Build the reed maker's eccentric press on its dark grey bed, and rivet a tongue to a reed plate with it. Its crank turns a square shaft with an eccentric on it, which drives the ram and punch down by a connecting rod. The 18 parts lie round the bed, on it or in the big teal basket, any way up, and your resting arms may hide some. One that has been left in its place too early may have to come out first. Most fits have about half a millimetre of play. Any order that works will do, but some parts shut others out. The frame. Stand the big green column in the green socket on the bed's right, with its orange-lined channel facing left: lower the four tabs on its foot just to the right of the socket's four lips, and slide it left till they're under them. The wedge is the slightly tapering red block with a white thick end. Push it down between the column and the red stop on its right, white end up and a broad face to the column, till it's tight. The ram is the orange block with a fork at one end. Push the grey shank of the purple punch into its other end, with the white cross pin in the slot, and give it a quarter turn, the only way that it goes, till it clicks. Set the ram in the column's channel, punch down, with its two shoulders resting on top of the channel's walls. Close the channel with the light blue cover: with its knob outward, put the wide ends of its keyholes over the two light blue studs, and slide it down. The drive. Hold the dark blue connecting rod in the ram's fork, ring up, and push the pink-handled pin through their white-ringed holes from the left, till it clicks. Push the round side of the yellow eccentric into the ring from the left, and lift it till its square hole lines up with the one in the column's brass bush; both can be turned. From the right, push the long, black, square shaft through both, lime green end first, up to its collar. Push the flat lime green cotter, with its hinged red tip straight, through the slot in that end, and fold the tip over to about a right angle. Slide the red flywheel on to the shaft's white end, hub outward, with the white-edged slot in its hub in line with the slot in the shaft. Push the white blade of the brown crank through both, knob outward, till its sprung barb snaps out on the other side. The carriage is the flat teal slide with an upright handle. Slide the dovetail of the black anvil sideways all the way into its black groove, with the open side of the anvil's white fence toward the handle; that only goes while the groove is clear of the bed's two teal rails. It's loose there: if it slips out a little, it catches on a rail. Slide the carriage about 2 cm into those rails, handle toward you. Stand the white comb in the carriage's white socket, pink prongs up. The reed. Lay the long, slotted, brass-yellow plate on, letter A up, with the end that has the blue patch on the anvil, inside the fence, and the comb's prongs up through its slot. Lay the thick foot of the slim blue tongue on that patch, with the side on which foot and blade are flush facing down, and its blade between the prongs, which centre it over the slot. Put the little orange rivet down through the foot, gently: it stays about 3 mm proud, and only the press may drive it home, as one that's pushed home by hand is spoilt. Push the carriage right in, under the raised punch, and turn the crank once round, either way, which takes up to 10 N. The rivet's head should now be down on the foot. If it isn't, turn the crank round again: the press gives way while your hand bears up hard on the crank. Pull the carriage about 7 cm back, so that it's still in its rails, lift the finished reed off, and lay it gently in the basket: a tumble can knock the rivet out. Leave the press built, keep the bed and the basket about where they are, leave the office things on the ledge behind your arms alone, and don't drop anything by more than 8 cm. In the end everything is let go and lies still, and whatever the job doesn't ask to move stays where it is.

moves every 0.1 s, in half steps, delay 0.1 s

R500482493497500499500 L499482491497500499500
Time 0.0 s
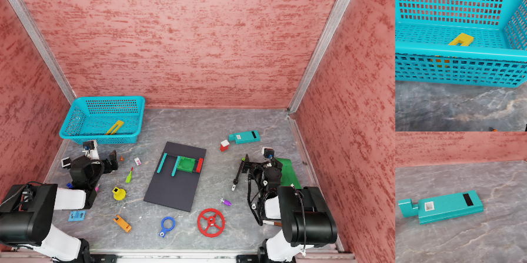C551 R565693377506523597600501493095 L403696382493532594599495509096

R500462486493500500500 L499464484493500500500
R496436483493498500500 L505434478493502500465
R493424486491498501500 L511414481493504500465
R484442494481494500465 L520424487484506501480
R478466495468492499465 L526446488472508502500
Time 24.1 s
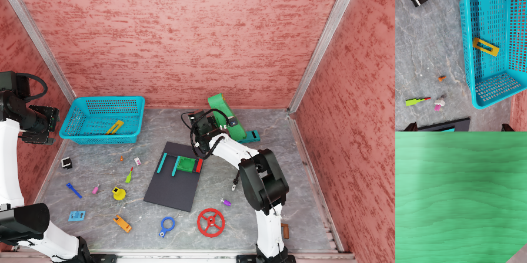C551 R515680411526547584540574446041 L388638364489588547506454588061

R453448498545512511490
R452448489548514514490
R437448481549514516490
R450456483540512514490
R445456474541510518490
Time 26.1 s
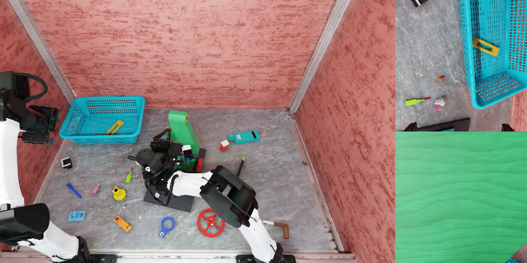C551 R474670385523502597506600496041 L388638364489588547506454588061

R492530469510502515490
R498526479508502512490
R506526487506502508490
R508526490504500507490
R506526491
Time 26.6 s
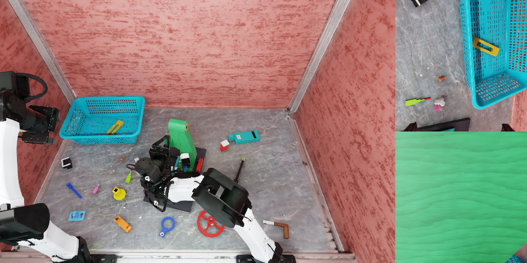C551 R473675382524500597501600499041 L388638364489588547506454588061

R506528491
R504528492
R504528492501500502490
R504522492
R504514492
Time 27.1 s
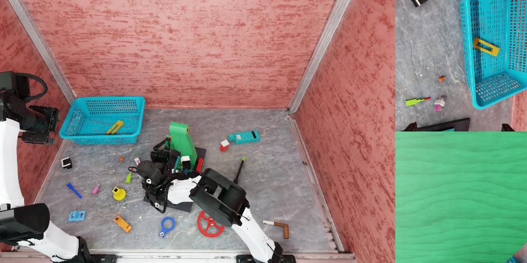C551 R473678382524500597501600499041 L388638364489588547506454588061

R504510492
R504510492
R504510492
R504510492
R503510493
R501506494
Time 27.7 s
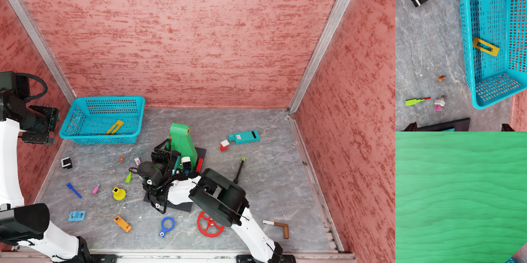C551 R474679382524500597500600500041 L388638364489588547506454588061

R498504497
R498502497
R496500498
R496500498
R496500498
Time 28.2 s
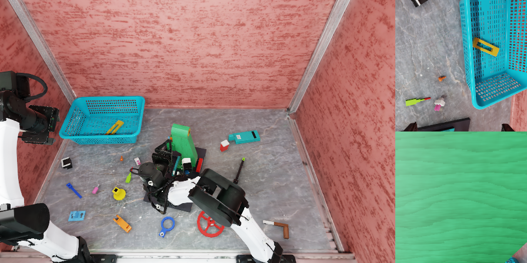C551 R474679381524500597499600500041 L388638364489588547506454588061

hold
hold
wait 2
L528500513501514502500
L555500526499528503500
L556500527499528503500
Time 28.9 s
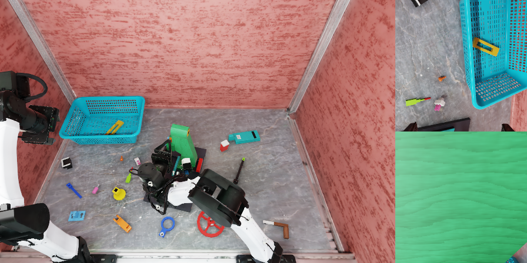C551 R474679381524500597500600500041 L390638364490588547509454588061

L569502531501534504500
L574504528501536504500
L567500525501534504500
L576498529502538503500
L578498528503538505500
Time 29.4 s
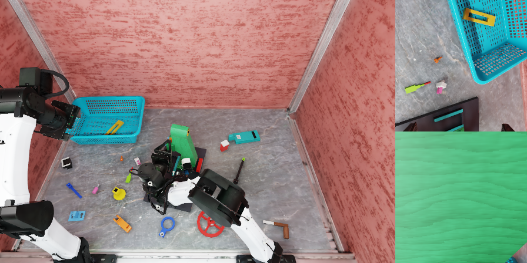C551 R474679381524500597500600500041 L403638370499588548529454584061

L574500521502536503500
L581500518503538505500
L583500520505538504500
L576500517505536504500
L583502517505538504500
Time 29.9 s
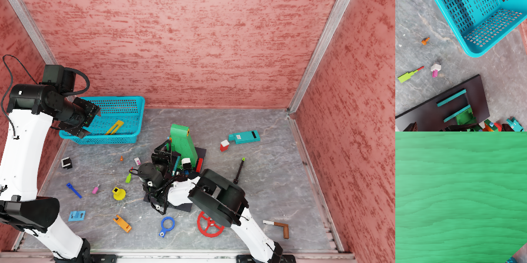C551 R474679381524500597500600500041 L419639373508588547549455575061

L585504513505538504500
L584504511505536504500
L587506508507538503500
L587508505507538503500
L583508503507536503500
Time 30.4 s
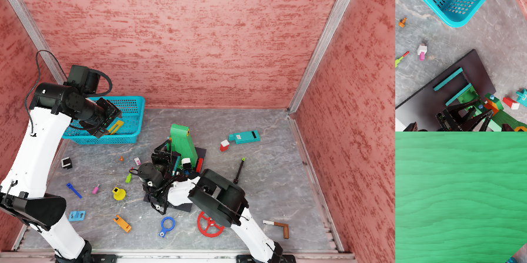C551 R474679381524500597500600500041 L434640373517587546566455561061

L588518499504536502500
L589524496504538502500
L588528495502536503500
L589528489504538502500
L592528487504538502500
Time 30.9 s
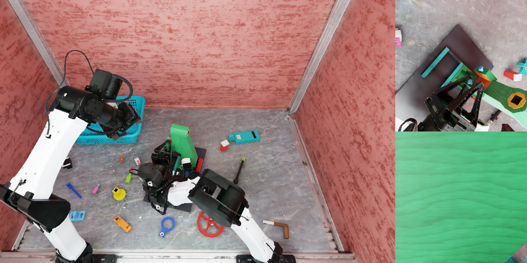C551 R474679381524500597500600500041 L451642371525587543579456543061

L587530483504536502500
L589528479506536501500
L589532475506538501500
L587532472506538501500
L586528467507538500500
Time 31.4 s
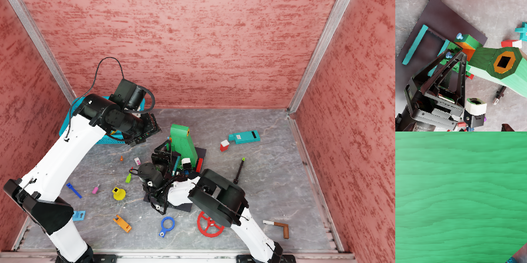C551 R474679381524500597500600500041 L467649366533587537587457523061

L579524467507534500500
L570522468507530500500
L557516474506526498500
L538512485504518499500
L531510485503516498500
